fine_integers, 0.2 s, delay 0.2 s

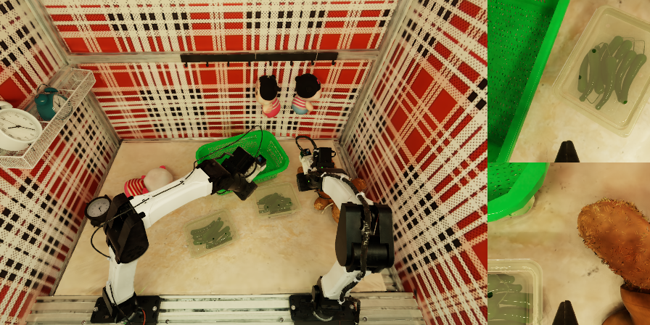R 416 -301 109, 53 11 -84, 18 -98 -1, 0. L 354 -80 172, 42 -36 -84, -75 -65 -10, 0. Camera -122 -65 877, 64 0 -77, -1 -100 -1
41557,-30148,10862,-29484,-2706,-8555,0,35423,-7955,17178,25959,-12315,8274,0

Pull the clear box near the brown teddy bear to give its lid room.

41635,-30349,8893,-29482,-2735,-8562,0,35361,-8000,11184,25076,-12961,3450,0
